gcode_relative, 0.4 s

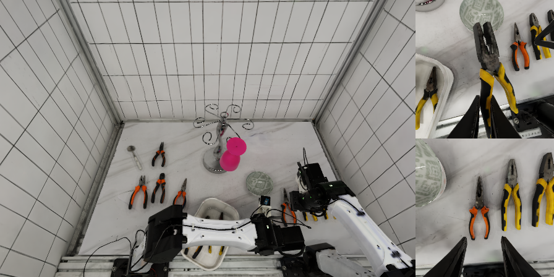R 195 -288 101, 26 -3 -97, -9 -100 0, 53. L 108 -127 113, 49 -19 -85, -21 -97 9, 15. Camera -132 57 884, 65 0 -76, -1 -100 -1

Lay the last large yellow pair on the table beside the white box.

T1 G91 G1 X0.0 Y0.0 Z0.0 A0.0 B0.0 C0.0 S52.8
T2 G91 G1 X3.1 Y-5.1 Z-29.0 A0.6 B5.6 C-0.4 S0.0
